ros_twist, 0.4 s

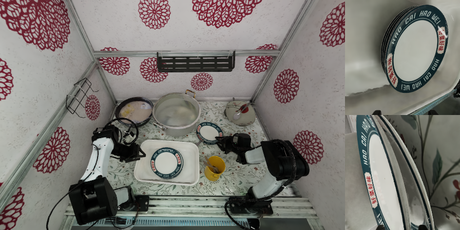R 355 -200 40, 67 58 -47, -48 -14 -86, 28. L 188 250 154, 9 -61 -79, 10 -78 62, 39. Camera -122 61 857, 64 3 -76, 2 -100 -2

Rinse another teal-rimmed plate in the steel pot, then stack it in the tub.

right_twist: {linear: {x: 0.000, y: 0.000, z: 0.001}, angular: {x: 0.00, y: 0.00, z: 0.00}}
right_gripper: {position: 0.027}
left_twist: {linear: {x: 0.000, y: 0.000, z: 0.000}, angular: {x: 0.00, y: 0.00, z: 0.00}}
left_gripper: {position: 0.039}
